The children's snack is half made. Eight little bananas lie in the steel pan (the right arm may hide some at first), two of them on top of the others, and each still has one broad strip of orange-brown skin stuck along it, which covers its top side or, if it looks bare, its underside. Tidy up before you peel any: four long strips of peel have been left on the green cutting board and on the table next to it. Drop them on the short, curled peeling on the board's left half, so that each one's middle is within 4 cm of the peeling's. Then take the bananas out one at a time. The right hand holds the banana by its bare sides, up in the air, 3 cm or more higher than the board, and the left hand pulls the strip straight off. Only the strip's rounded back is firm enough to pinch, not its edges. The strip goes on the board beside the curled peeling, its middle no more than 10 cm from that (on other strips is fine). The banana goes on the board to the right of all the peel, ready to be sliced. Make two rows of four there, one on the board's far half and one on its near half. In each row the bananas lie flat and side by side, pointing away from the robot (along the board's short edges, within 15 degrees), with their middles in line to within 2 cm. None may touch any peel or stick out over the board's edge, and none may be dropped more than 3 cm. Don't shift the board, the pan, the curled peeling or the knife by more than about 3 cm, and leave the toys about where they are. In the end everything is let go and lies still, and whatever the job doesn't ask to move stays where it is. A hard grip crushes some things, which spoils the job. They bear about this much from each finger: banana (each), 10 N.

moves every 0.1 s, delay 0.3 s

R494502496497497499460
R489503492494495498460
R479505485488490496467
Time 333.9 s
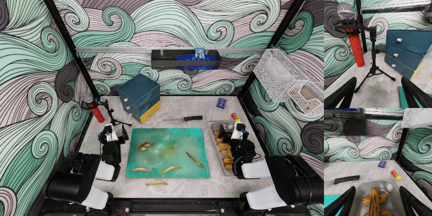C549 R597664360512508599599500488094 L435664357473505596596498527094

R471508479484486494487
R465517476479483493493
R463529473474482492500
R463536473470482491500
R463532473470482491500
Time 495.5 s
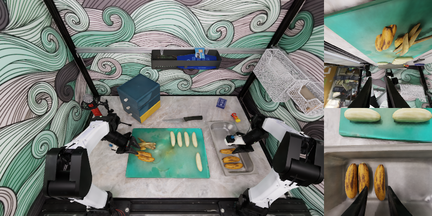C549 R598687334456590495494503600042 L473671325567573487517501599029

R502519503502501498500
R502517501
R502512500
R501509500
R500507499
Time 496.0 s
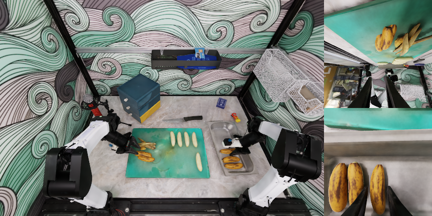C549 R598694336457590497494501600042 L473671325567573487517501599029

R500506498
R500506498
R500506497
R500505498499500499495
R501503499499500499495
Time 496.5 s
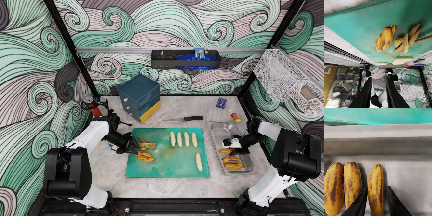C549 R599695336457590498494499600042 L473671325567573487517501599029

R502502500500500499495
R502501500500500499495
R501501500500500499495
R500500499500500499495
R500500499499500499495
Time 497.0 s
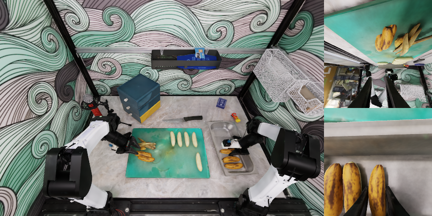C549 R599697336457590498495500600036 L473671325567573487517501599029

R500500499500500499495
R500499500500500500495
R500499500500500500495
R500499500500500500495
hold
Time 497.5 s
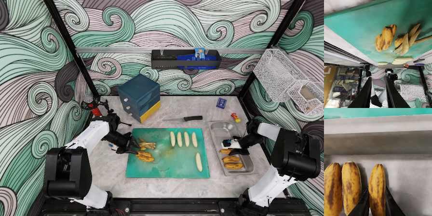C549 R599697336458591498495500600028 L473671325567573487517501599029

hold
R500499500500500500509
R500495500
R500491500
R500477500
R500462500
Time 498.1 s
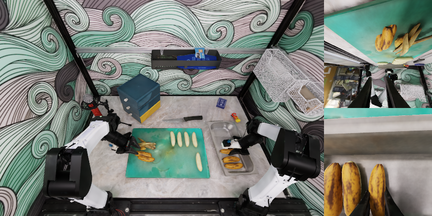C549 R599697336458591498495500600025 L473671325567573487517501599029

R498449502503501500500
R496443502504503501500
R493443498504505502500
R484448496505509503500 L507497503502503499500
R475451496508512505500 L515495505503506497500
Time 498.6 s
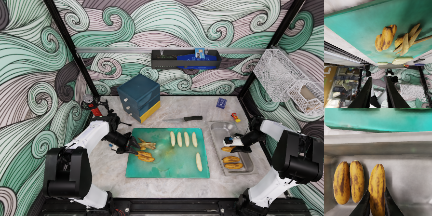C549 R599689336459591499496499600025 L473671325567573487517501599029

R472458497509512506500 L517493507504506496500
R465467497510514507500 L527487512507509494500
R460476498510516507500 L535481517510511492500
R460482501511516507500 L538479518511512491500
R459484507514517507500 L540478518510513489500
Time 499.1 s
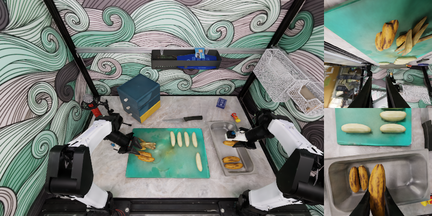C549 R595671336461591512506489599025 L475672325567573484522502598029

R458488512515518507500 L539478517510513489500
R457492513515518507500 L540478517510513489500
R457492516517519506500 L541478516510513489500
R459491518518521505500 L541477516510514488500
R460489520519521505500 L541478516510514488500
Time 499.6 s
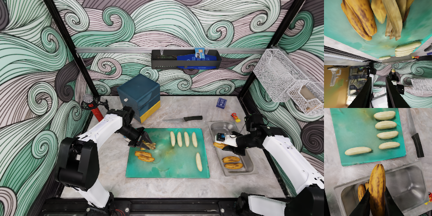C549 R578668330460588525522482596025 L489667330569569480538490592029

R460487522520522506500 L541479514510514488500
R460486524521524507500 L541479511509514489500
R461485524521524507500 L540480509508514489500
R464483526521524508500 L538484506508514489500
R469480527521523509500 L533488502507513490500
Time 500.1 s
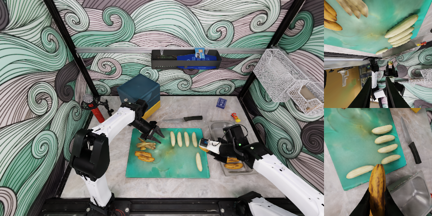C549 R560672327465584541535471589025 L504662336572565474552475582029

R473482526519521509500 L528491499506511491500
R478482524517518509500 L524491499505509492500
R480481522516515509500 L520490500505508492500
R486481520514512509500 L515490502504505493500
R486481518513510509500 L513491501503505494500
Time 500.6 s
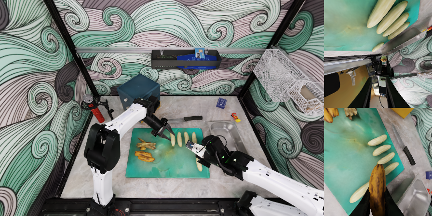C549 R547673328474578557549460577025 L517660338572561468561464570029

R486482516512508509500 L513492501503504494500
R484484514511507508500 L515492501503505494500
R483485513511506508500 L515493500503505494500
R483485513511506508500 L515492501504505494500
R484484513511506508500 L514492500503505494500
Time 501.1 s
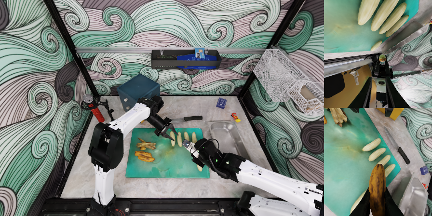C549 R543673330479572566558455568025 L521660338572560465564460565029

R487483513510505508500 L511492501503504494500
R489482513509505507500 L509491501502503495500
R491482512508504507500 L507492501501502496500
R490482511508503507500 L507492501501501496500
R490481511508502508500 L506492500501501496500
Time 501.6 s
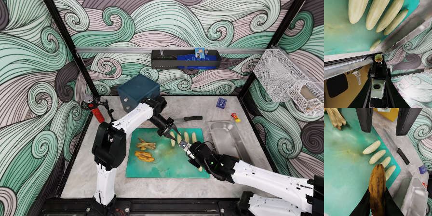C549 R541674330482570569560452564025 L524660337572559464566457561029

R489481511508502507500 L506492500501501496500
R490483510507501507500 L506493500501501496500
R491485508506501506500 L504494501501501497500
R493488506504500505500 L503496502
R496491504503500503500 L501498502
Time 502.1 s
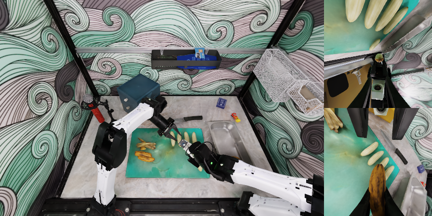C549 R540673331482568571562452562025 L524659337573558463566456561029

R497494502
R498496501 L499502500
R499497501 L499502500
hold
hold
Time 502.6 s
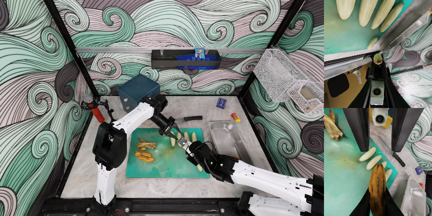C549 R538670333480564574565452559025 L525657338574556463565453560029

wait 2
L504504497
L509508494499499500500
L516512490498499499500
L518514488497498499500
L518508491498498498500
L513502496500498497500
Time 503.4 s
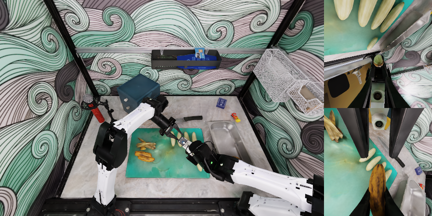C549 R538670333479563574565452559025 L527660336574556462566454560029

L511499498501498498500
L509499497
L508499496
L506498496
L503497498
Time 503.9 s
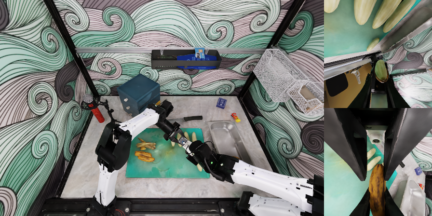C549 R538670333479563575565452559025 L532664334574555461565455561029

L501496499
L500496499
L500496498
L499496498
L499496498501499499495
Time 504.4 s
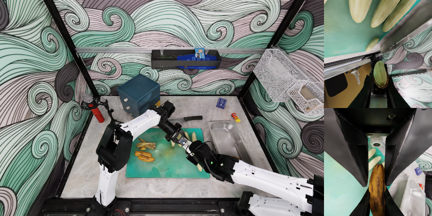C549 R538670333479563575565452559025 L534665333574555461565456562029

L500494499501499499495
L500493499502500499495
L501494500501500499495
L500497500501500499495
L500500500500500500495
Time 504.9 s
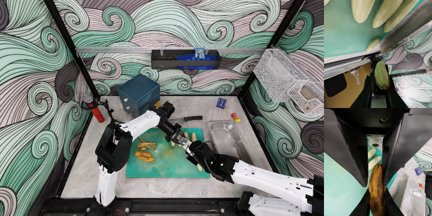C549 R538670333479563574565452559025 L534665333575554462564456563024

L500500500500500500495
L500500500500500500495
hold
hold
hold
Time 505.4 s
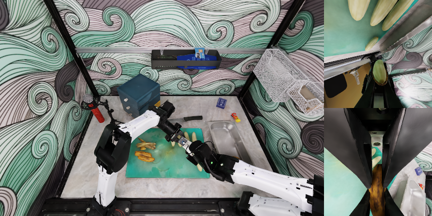C549 R538670333479564574564452559025 L534664333575554463564455562016

hold
L499499499500500500495
L499498499500500500495
L499496497500500500495
L499494496500500500509
L499493496
L499493495
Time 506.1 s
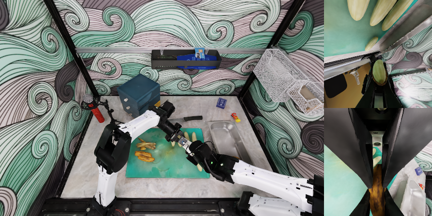C549 R538670333479564574564452559025 L534663333575554463564454562014

L499495496
L499498498
L499501498
L499503498
L500502499
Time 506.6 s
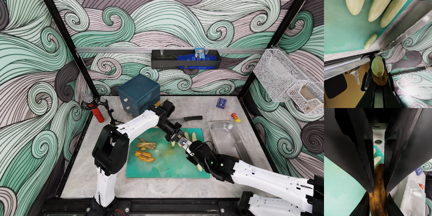C549 R538670333479564574564452559025 L534661332576554463563453562014

L500502499
L500502499
L500502499
L500502499
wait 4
R504502497 L497500502
R507503495 L494498504
R514506490 L489495507
R521510485 L486492510
R525513482 L482489515
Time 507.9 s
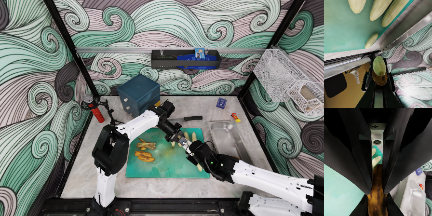C549 R538669333479563575565452559025 L533661331575554462564455562014

R526514482 L479489517
R523515483498502499500 L477492515500499500500
R521516484496503499500 L474497511498498501500
R513516487494507501500 L466504506495494504500
R507516490492511502500 L459507503494491505500
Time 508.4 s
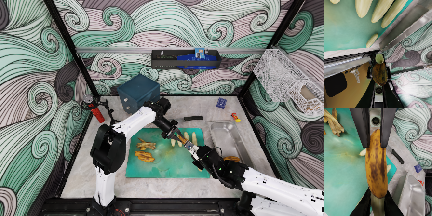C549 R546671327478562575565452559025 L527657334575555464563454562014

R503515492492512503500 L459508499494490506500
R500513493491513503500 L457505497495489507500
R498507496492515505500 L457504498495488507500
R496505497493516506500 L455506498494487508500
R496507497492517506500 L453509498493486510500
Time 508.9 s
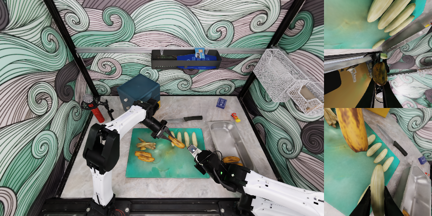C549 R548676324484568571572459555025 L514660335576556467559464572014

R497509496492517506500 L453511497493486510500
R498508496492517505500 L453511496492486510500
R498508495492517505500 L452511495492486511500
R498508495491517505500 L452511495492486511500
R499509495491516505500 L453512494491486511500
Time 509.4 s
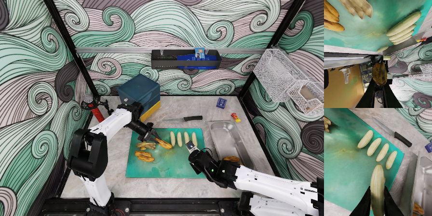C549 R545678323491574567584470544025 L496663334576560475547475585014

R499510494491517505500 L456518494490486511500
R497511492490517505500 L459526493489485512500
R497511491490515504500 L466527493490487511500
R498513491488516505500 L474533496492487510500
R500514491487517505500 L479537501495488509500
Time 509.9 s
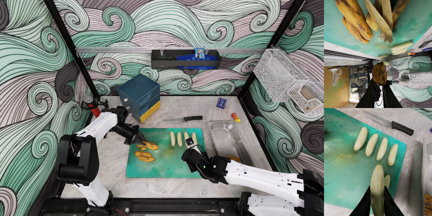C549 R543679323498578562593479530025 L481668333573566483533487593014

R501514491489514504500 L484532503496490508500
R502516491488516505500 L488526505498493506500
R504519491487518505500 L491521508500495505500
R504525493487517504500 L493517505499497503500
R504531493489514503500 L493513503498498503500
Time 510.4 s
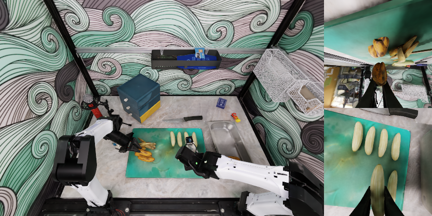C549 R540682322502584554599490514025 L473680330569571485521500598014

R505531493492509502500 L494510502498498502500
R504528494495505501500 L494508501497498502500
R506521494496503500500 L494507500497498502500
R506516495496502499500 L494507499497498502500
R506511495497501498500 L495506499497499502500
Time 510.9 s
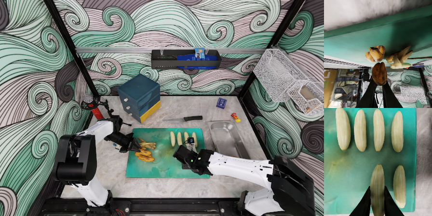C549 R539690321504590544600497497025 L473683331568572488519498598014

R507511495497500497500 L497504499
R508511494496500497500 L498502499
R509511494496500496500
R508509494497500496514 L500499500500500500515
R506506496498500497509 L500498500500500500515
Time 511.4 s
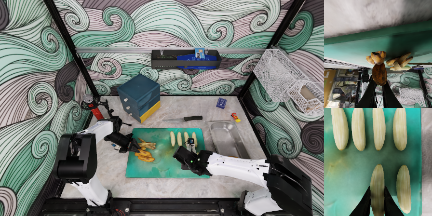C549 R539691321503590544600499496025 L472685331567573487518501598014

R505503497 L500498500500500500509
R504502497 L500498500
R503501498 L500499500
R502500499
hold
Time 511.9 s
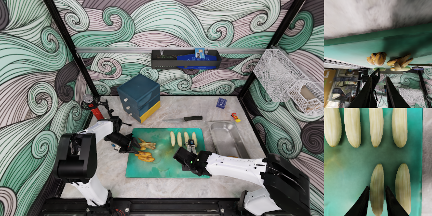C549 R540694320505591542600496496035 L471685331567573487518501598029

R500492499 L500489501
R500484499500501500500 L499479501
R499473500500506501500 L495465501
R496462502501511502500 L491456501
R495458503502518503500 L489458498
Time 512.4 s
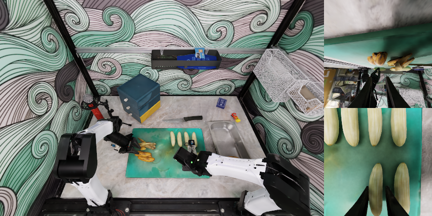C549 R542694319507591541600494496035 L471684331567573486517503598029

R499460502503523503500 L490466494
R512466501503526501500 L495481491
R522470500502527499500 L498490492
R533474500502528498500 L500494494
R539475502502528498500 L500495497
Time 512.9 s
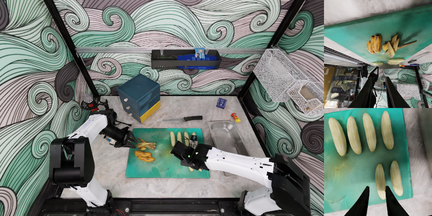C549 R540683321511592539598498478035 L468671333567573489516501599029

R545479504503529499500 L500495499
R547480505504528500500 L500495500
R546483505505527500500 L500496500
R548488504504526499500 L500497501
R549493502503526498500 L500498501
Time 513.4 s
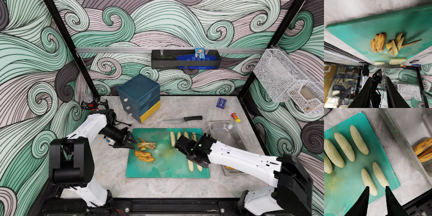C549 R553677321526592530582495444035 L468670331567573486517503599029

R549494501503526498500
R548494501503525498500
R548493501503525498500
R548493501503525498500
R547494501502524498500
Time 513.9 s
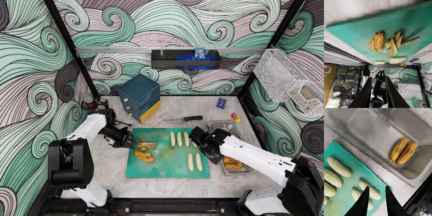C549 R571675323534592520557497418035 L468669331567573487517501598029

R544494500502522498500
R539494500502519498500
R532494499502516498500
R526496498502513498500
R521497498502510498500
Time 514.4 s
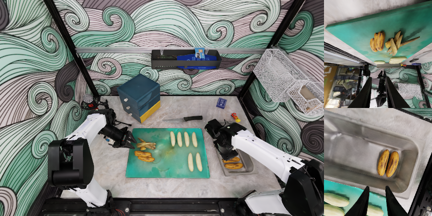C549 R588675325539592508527497404035 L468669331567573487517501598029

R518498498501508498500
R515499499501506498500
R513499500501505498500
R509502500501504498500
R507504501501503498500
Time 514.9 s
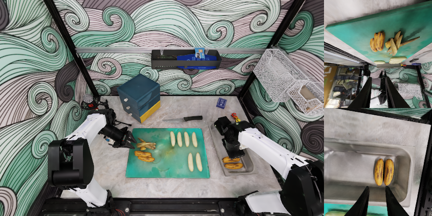C549 R595675324540592503513498401035 L468669331567573487517501598029

R505507501501502498500
R505506502501501498500
R504503502
R503500502
R503499502
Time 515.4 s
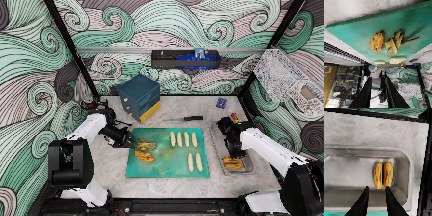C549 R598677324540592501509497400035 L468669331567573487517501598029

R503499501
R503499501
R503499501
R503499501
R502499501
hold
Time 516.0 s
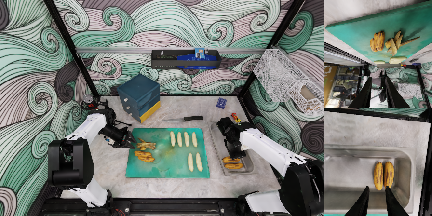C549 R598677324540591502509498400035 L468669331567573487517501598029

hold
hold
hold
R501511500500500498500
R501522499501500497500
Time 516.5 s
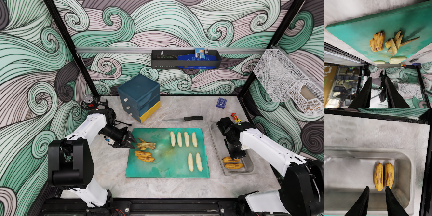C549 R599677324542591502509498400035 L468669331567573487517501598029

R501535499501500496500
R501540502502499496500
R499533507503499498500
R497524510505499500500
R495518510505499501500
R496517506503499501500
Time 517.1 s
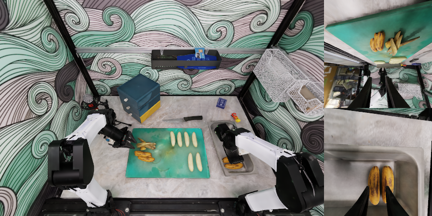C549 R601690321547588498508494400035 L468669331567573487517501598029

R496513505
R496511505
R496508502
R496504502
R496502502
